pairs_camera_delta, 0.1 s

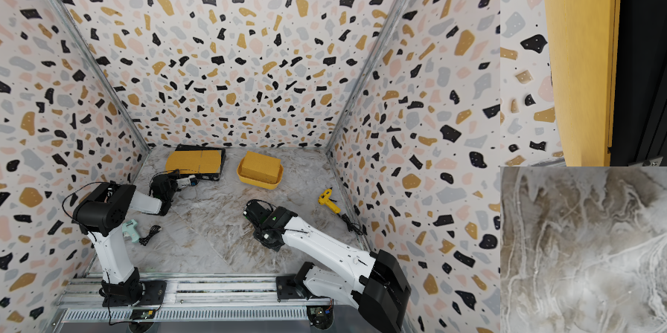R 65 282 669, -2 53 85, 83 48 -27, 0. L -377 34 903, -5 -56 82, -1 83 56, 24. Camera 791, 2 -64 -77

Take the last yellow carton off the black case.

R: rotation rx=+0.1 ry=-0.1 rz=+0.1 | L: grip=-24
